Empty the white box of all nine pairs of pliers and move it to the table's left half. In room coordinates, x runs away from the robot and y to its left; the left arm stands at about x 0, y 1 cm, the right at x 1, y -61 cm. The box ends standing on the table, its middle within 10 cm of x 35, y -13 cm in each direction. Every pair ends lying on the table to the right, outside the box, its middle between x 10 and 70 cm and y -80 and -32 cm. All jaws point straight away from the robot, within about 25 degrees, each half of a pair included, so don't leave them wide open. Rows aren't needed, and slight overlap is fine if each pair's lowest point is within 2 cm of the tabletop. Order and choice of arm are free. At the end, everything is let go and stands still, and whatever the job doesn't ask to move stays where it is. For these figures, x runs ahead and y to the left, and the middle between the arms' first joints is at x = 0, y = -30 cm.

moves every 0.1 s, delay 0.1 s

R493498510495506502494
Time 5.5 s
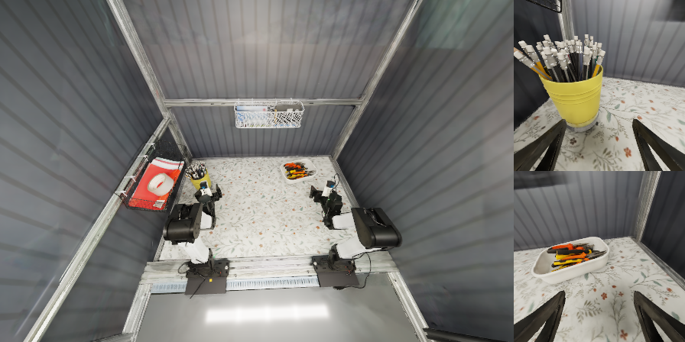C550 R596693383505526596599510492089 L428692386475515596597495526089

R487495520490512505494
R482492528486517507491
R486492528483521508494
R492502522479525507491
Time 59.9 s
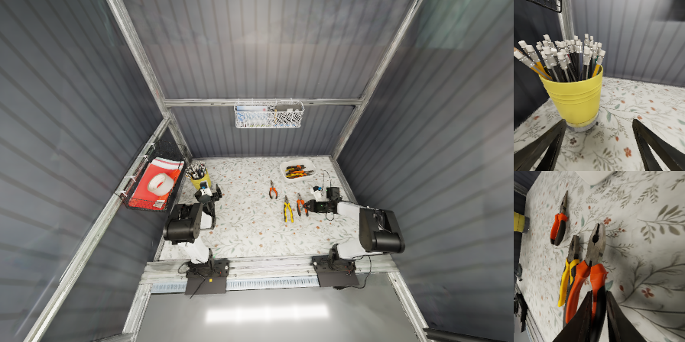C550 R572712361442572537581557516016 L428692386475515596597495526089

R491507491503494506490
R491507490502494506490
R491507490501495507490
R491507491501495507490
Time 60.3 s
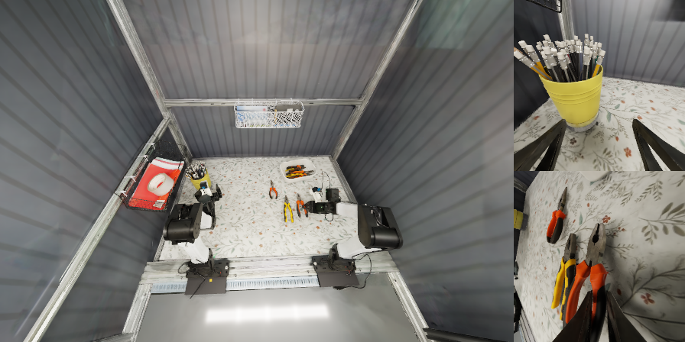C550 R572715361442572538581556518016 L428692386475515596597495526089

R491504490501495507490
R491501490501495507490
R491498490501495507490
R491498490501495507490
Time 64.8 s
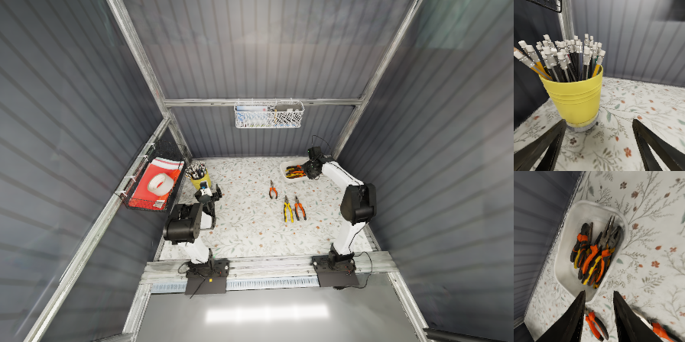C550 R578687410500587549555541427035 L428692386475515596597495526089

R514515513490522493500
R513512519491522493500
R511514509492517493500
R512516502491515493500
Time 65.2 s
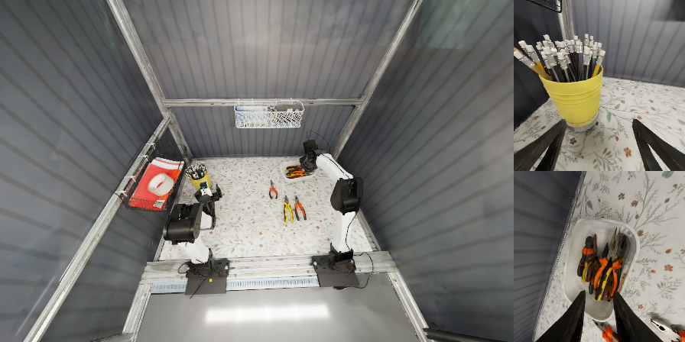C550 R579686419509588546543538418035 L428692386475515596597495526089

R512515500491514493500
R511513505492513493500
R510515503492512493500
R509517499492511493500
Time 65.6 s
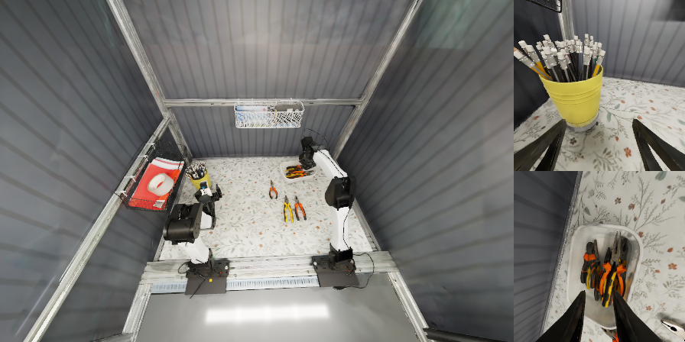C550 R580686423513590542535535413035 L428692386475515596597495526089

R509517497492510493500
R509516498492510492500
R510515499492510492500
R510516497493508493500
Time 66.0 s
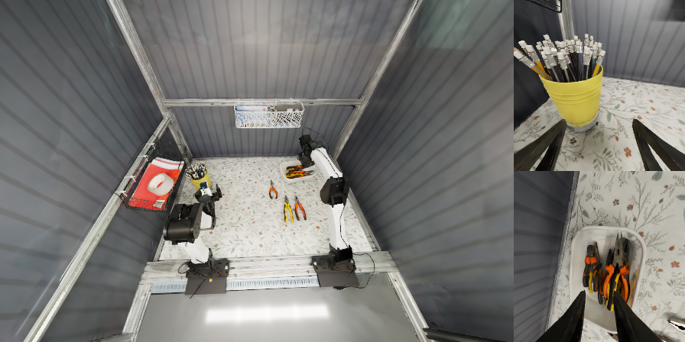C550 R580686427516590540530534411035 L428692386475515596597495526089

R510518490492507493500
R510518487492506493500
R509516490494505493500
R508515494495504493500
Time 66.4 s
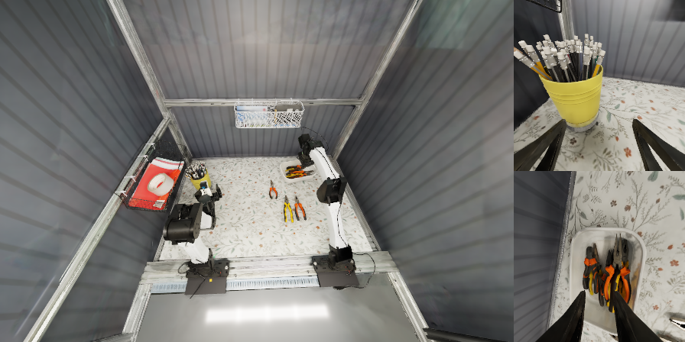C550 R580687426518591537528531409035 L428692386475515596597495526089

R508514495495504493500
R507513495496503494500
R505510496497502496500
R504503497499502498500
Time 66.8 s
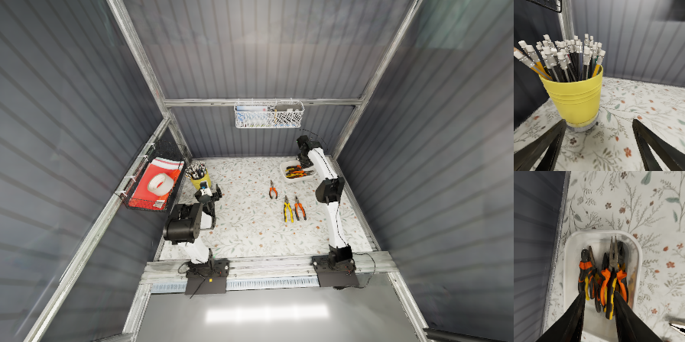C550 R582691425523592532527526407035 L428692386475515596597495526089

R502494501
R500493502
R499493502
R499494502
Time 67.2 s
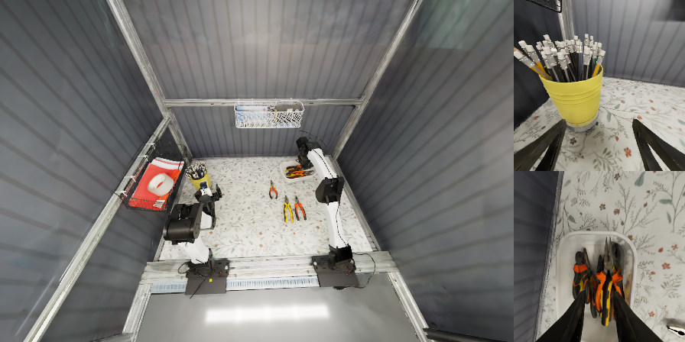C550 R583692425526592531526524406035 L428692386475515596597495526089

R499494502
R499494502
R499494501
R499495501
R499495500
R499496500
